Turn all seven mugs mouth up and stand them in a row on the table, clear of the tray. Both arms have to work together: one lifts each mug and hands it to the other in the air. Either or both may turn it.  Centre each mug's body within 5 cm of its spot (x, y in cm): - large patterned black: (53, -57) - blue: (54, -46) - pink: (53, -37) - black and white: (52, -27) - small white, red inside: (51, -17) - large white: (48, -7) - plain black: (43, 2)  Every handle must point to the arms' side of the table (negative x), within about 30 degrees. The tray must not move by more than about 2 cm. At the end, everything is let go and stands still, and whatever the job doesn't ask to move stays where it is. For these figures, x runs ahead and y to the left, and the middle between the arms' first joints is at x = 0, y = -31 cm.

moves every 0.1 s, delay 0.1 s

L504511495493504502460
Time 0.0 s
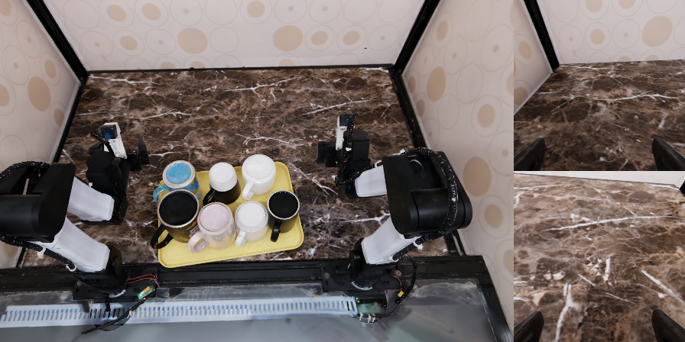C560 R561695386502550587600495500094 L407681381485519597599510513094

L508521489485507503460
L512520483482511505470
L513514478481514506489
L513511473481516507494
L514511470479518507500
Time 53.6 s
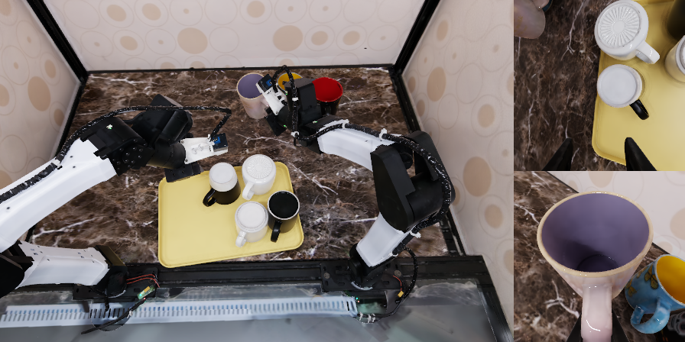C560 R510672399460552575581482556018 L468661347533586540528531409045

R489455541508539529490 L492542472483460478500
R486460534511531526490 L491539474485465482500
R486469528512524523490 L489537477487470487500
R495474524513518518490 L490530483489477492500
R501474524515515515490 L489528486491482496500
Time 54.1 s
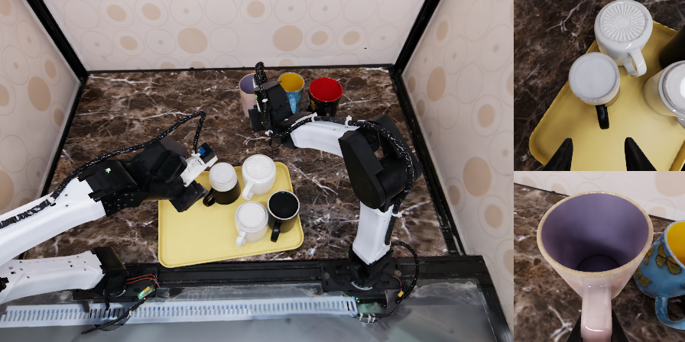C560 R504679405478556580596496529018 L468671338540581543565508424045

R503466524517512514490 L488524489493488499500
R503463523518510513490 L487522490494492502500
R503464521517509512490 L487519492495494504500
R503466520516508511490 L488519493495496506500
R502469519514508510490 L487520492495497507500
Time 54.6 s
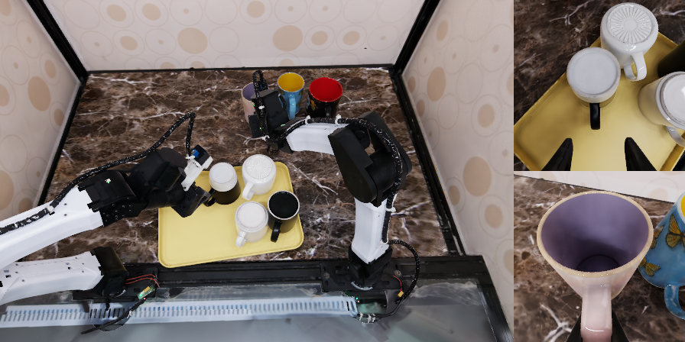C560 R505687404482559579597498523018 L468673336542579545575498433045

R503474517512507509490 L487520492495498507500
R503480514510507507490 L487520492495499507500
R505487512508507506490 L488518492495499507500
R505494508506506504490 L490513494496499506500
R506502505503506503490 L493509496497500504500
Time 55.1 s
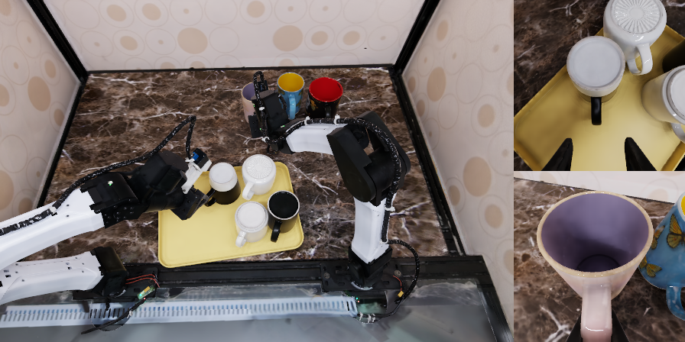C560 R505687405482558580597499523018 L466676335539581544576499435045

R506501505503505502490 L495506497498500503500
R507501505503506502490 L497504498
R508501505502505502490
R508500505502505502490
R508500504502505502490
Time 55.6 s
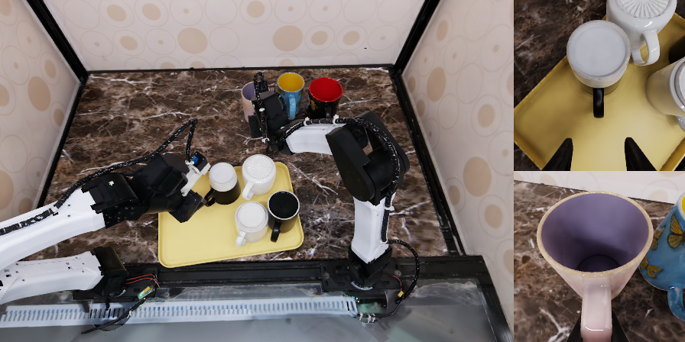C560 R505687405482557580597500522018 L465678334536583542576500435045

R506500504502505502490
R506500503502505501490
R505499503502504501490
R505499502501503500490
R504499502
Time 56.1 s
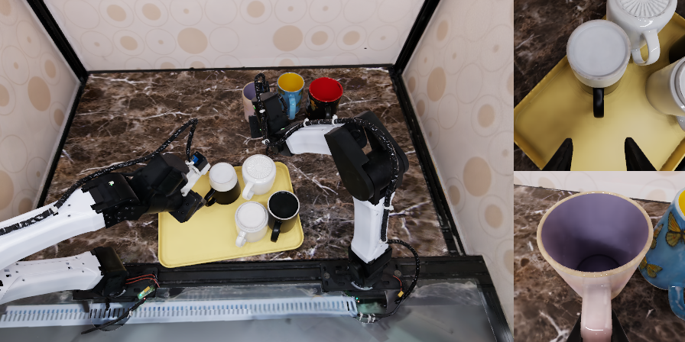C560 R505688405482556581598502520018 L464678334536583542576500435045

R503499501
R503498501
R502498501
R501498501
R501498500
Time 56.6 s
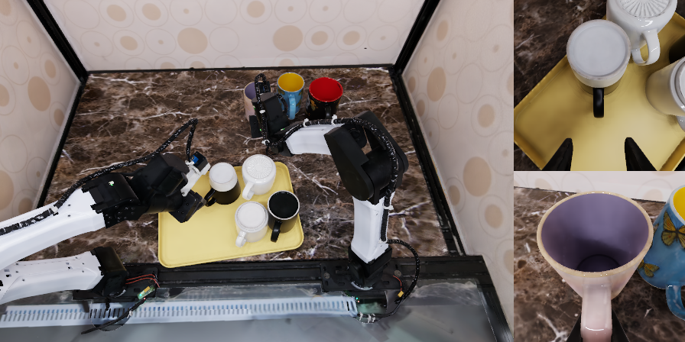C560 R505688406484555582598502518018 L464678334536583542576500435045

hold
L503512503
L505524507
L509540511
L512546515
L514537517503501495500
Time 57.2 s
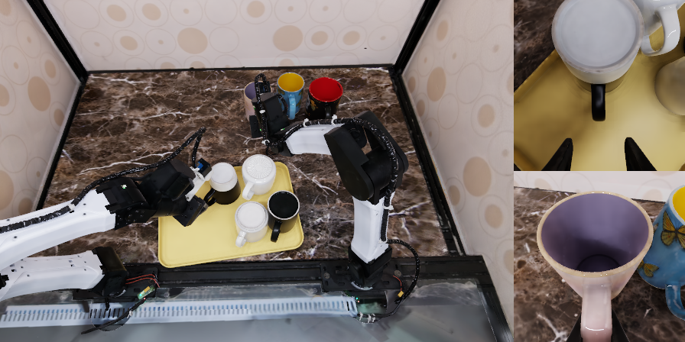C560 R506688406484555582598502518018 L464689334532586540576501435045

L516525517504501493500
L517508515505501492500
L515500512505501492500
L511496508504501494500
L507497505502501496500
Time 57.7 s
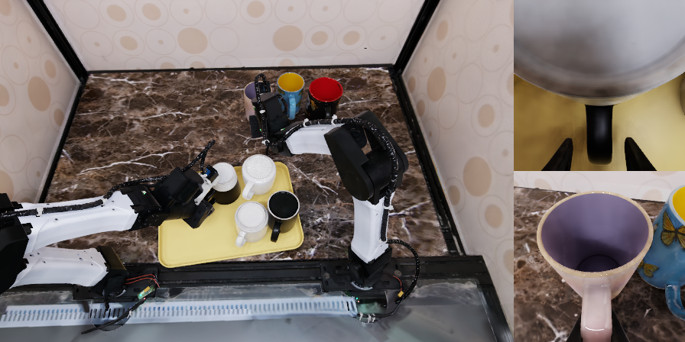C560 R506688406484555582598502518018 L467699338533585541576501435045

L504498503501501497500
L503499502
L502499501
L502500501
hold
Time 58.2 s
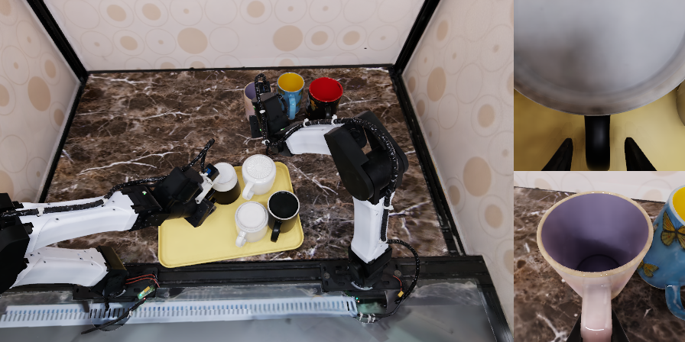C560 R506688406484555582598502518018 L468699339536583542576500435045

hold
hold
hold
hold
hold
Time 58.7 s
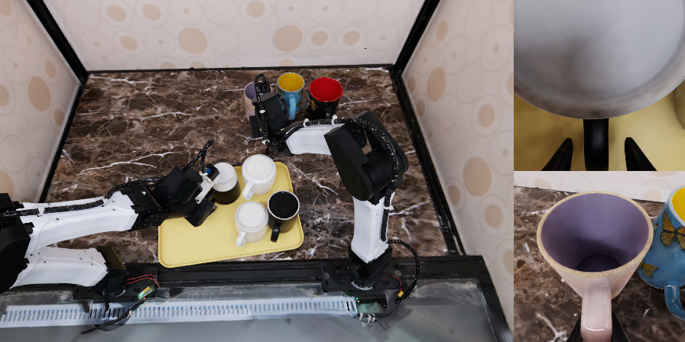C560 R506688406484555582598501518018 L469699339537583542576499435045

R494490504503499504530 L499500500500500500460
R487480507506498508530 L499500500500500500460
R487475507507498508523 L504489505503501497476
R485470507509498509500 L509477510506502494487
R486460505510498510500 L508462513508503489487
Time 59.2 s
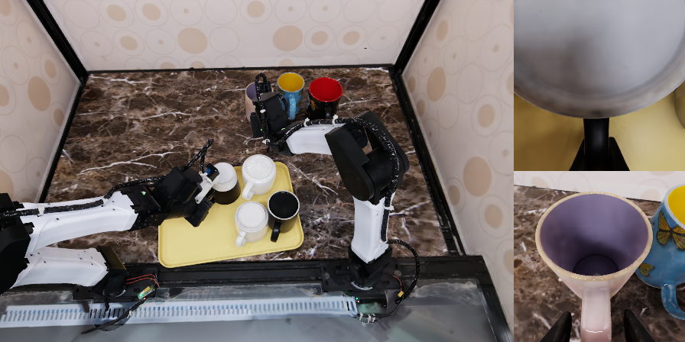C560 R507687406485556582598500518046 L468699339537583542575499434014

R486453504511498511500 L507447517510503485487
R487448495508497511500 L508423527511499475490
R488447486503497511500 L510405535512496468490
R482445477498494521500 L513402542505490461490
R473444472495491533500 L516404545499486457490
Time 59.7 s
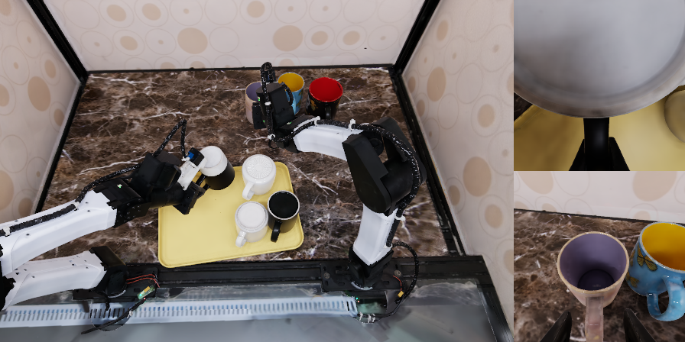C560 R508673404483550585598505517046 L464685346548574547578489439014

R467454474493489541500 L521419540491485455490
R465465478491488545500 L524432534485486455490
R467476481490487546500 L527440531483487455490
R470481481490487546500 L527439531482486454490
R471478481491487547500 L527434534484485454490
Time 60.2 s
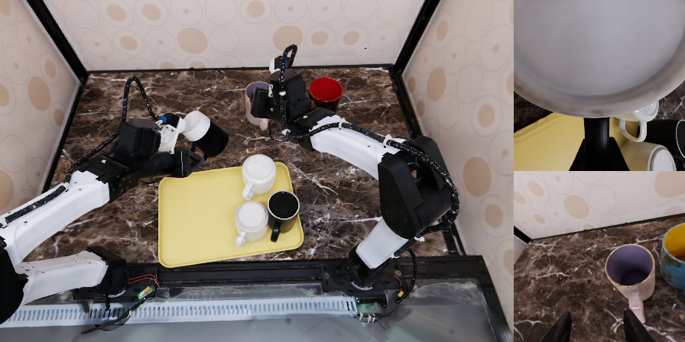C560 R503658397459544580587545520046 L465671358563562547577444470014

R469468482494487548500 L526430536485485453490
R469460482496486550500 L525428537486484453490
R471457481497486550500 L523428537486484453490
R474460480497486548500 L521429536486485455490
R476462479497486545500 L519430536488486457490
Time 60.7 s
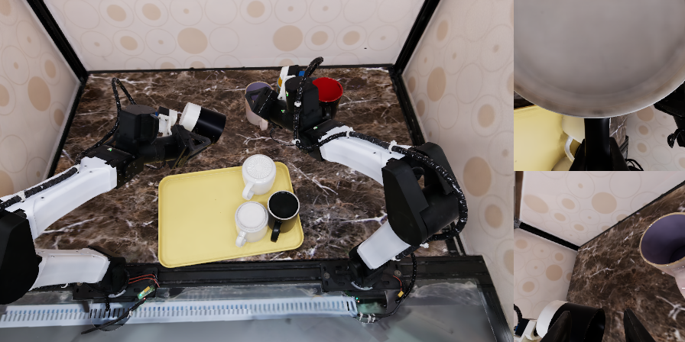C560 R499654392438528573554583514046 L469666368573548548547413516014

R479467480498487540500 L517432533492488462490
R481471481499488535500 L515435530496490466490
R483477483500489527500 L513438524501494472490
R484484485501490521500 L512440521505496477490
R485490488502491515500 L510443517509498483490
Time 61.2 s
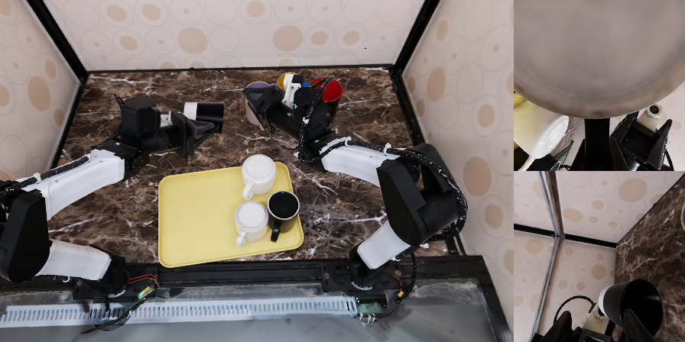C560 R496648388428509569521597509046 L472663375576538552514411544014

R487495490502491510500 L510445514512500486490
R487497490502492507500 L509447512514501489490
R488497490502492506500 L508449511515501491490
R488498490502492505500 L508450510516502492490
R488499490502492504500 L508451510516502492490
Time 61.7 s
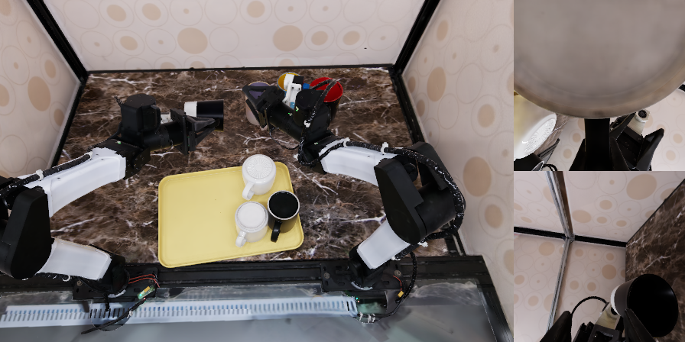C560 R495646388427503568511599508046 L472660378577534554504413549014

R490499492503493503500 L507455508516502493490
R492496493503495503500 L505465505513502494490
R495493496504497503500 L503478502509501496490
R498493498503499502500 L501487500505500498490
R500496500 L500492500503500499490
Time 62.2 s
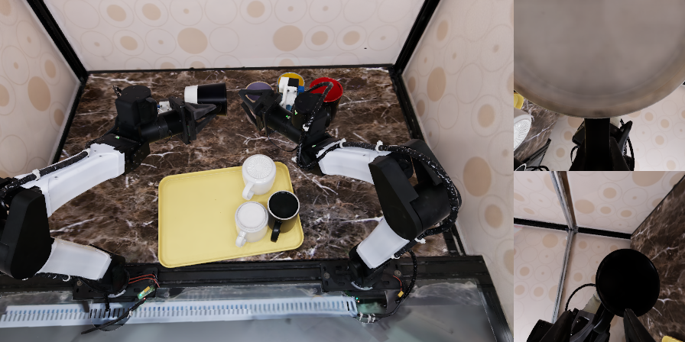C560 R493646385423500564508599510046 L474650380580523556499408539014

L500495499
L500496499
R501502501 L500496499
R501502501 L500497499
R500502500
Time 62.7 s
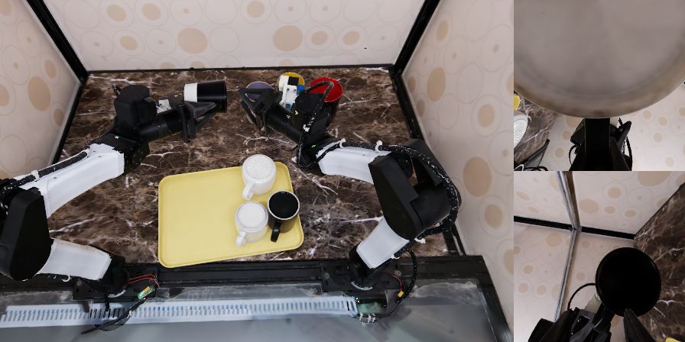C560 R492645385423498563507599511046 L474649380580522556499407537014

R500502500
R500502500
R500502500
R500502500
hold
hold
hold
R501502501
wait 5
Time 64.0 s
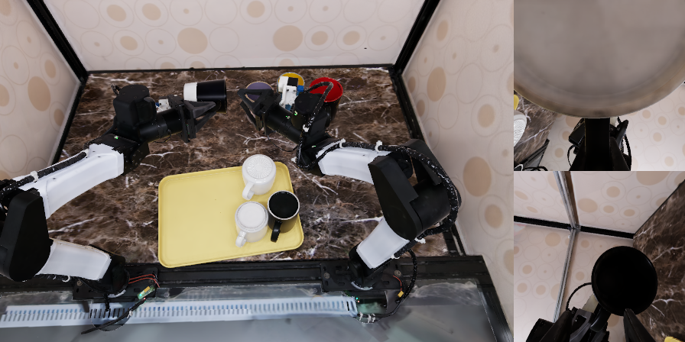C560 R492646385422499563507599511046 L474648380580521556499407537014

hold
R491499509500500500508
R481498517500500501508
R471495524501500501505
R467487527502500502500
R471482525503501503500
R476483523503501503500
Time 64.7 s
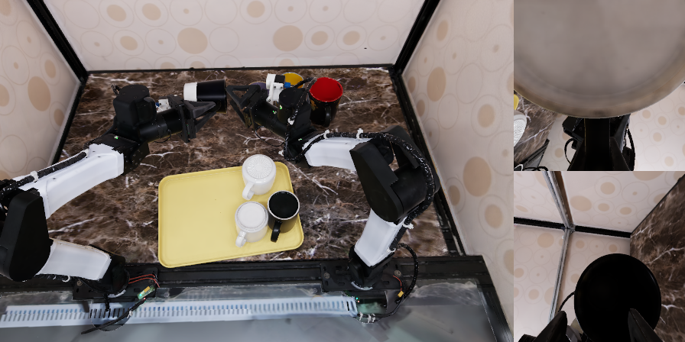C560 R484648391422501562508599509054 L474648380580521556499407537014

R484487516502501503500
R490490511
R495490506
R496488505
R496487504502500502500
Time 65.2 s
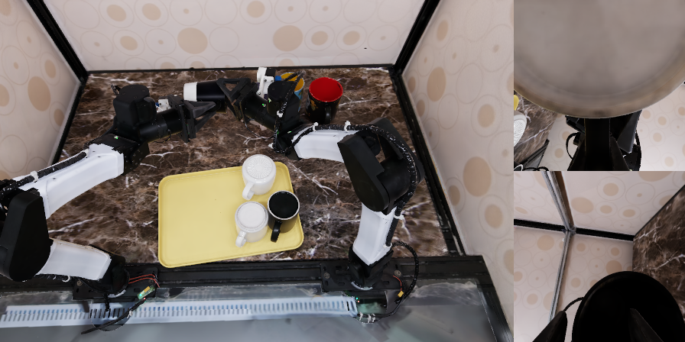C560 R479648396422500563508599509054 L474648380580521557499407537014

R496488504
R496488503
R496488503502500502500
R497489503
R498494502
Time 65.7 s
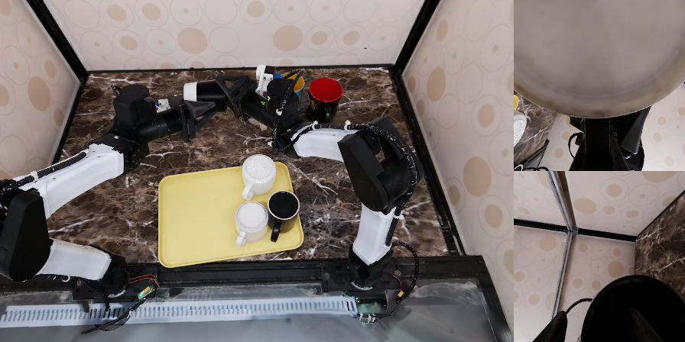C560 R479646396423498563507599511054 L474648380580521557499407537014

hold
hold
hold
hold
R500500499500500501460
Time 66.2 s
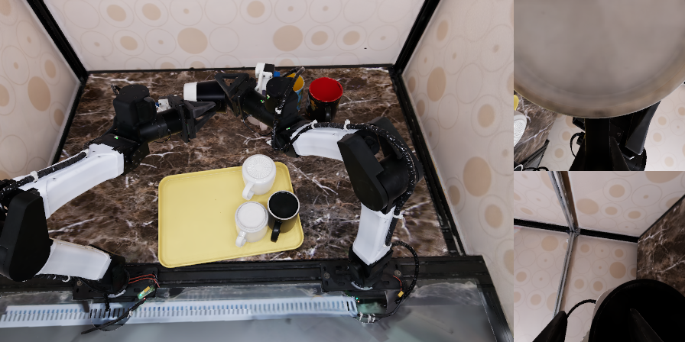C560 R478645397423498563506599511054 L474648380580521557499407537014

R500500500500500500460
R500500500500500500473
R500500500500500500494
hold
hold
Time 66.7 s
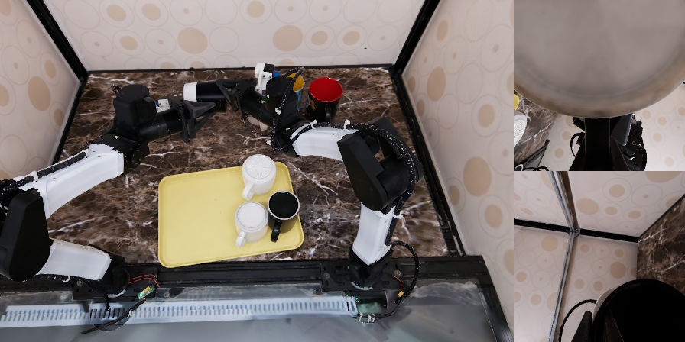C560 R478645397423498563506599511011 L474649380580522556499407537014

R502485500505500503489 L497512498493499501540
R505471499509500505489 L494525496487498502540
R506476501509499502491 L485529487485499505529
R508477503510498499491 L477538478483499508500
R509482509511497490491 L459537473487495515500
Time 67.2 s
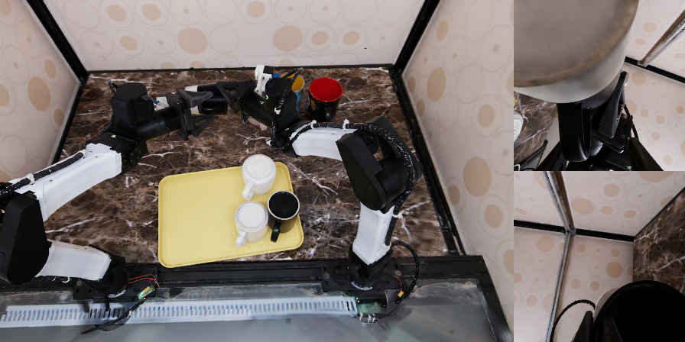C560 R478647397423500563508599509010 L474646380580520557498407535053

R510486516512496482491 L446537470492491521500
R503491518514494472491 L440534478498488529500
R495494515516491466491 L441540487500485536500
R486499511517488460491 L443548495499483541500
R483505509516486456491 L442546500499482543500
